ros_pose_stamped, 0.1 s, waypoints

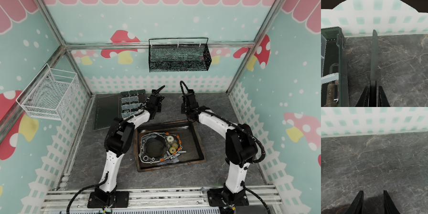R 505 -142 141, 75 -6 -66, -7 -100 1, 28. L 569 74 84, 78 -10 -62, -12 -99 2, 11. Camera -86 55 886, 62 -2 -79, -1 -100 1
right_pose: {position: {x: 0.5052, y: -0.1421, z: 0.1414}, orientation: {x: 0.911, y: -0.032, z: 0.411, w: 0.018}}
right_gripper: {position: 0.0276}
left_pose: {position: {x: 0.5691, y: 0.0735, z: 0.0841}, orientation: {x: 0.898, y: -0.048, z: 0.436, w: 0.034}}
left_gripper: {position: 0.0107}

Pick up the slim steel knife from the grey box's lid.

right_pose: {position: {x: 0.5061, y: -0.1418, z: 0.1408}, orientation: {x: 0.912, y: -0.027, z: 0.409, w: 0.015}}
left_pose: {position: {x: 0.5886, y: 0.0433, z: 0.1141}, orientation: {x: 0.884, y: -0.048, z: 0.465, w: 0.029}}
left_gripper: {position: 0.0000}
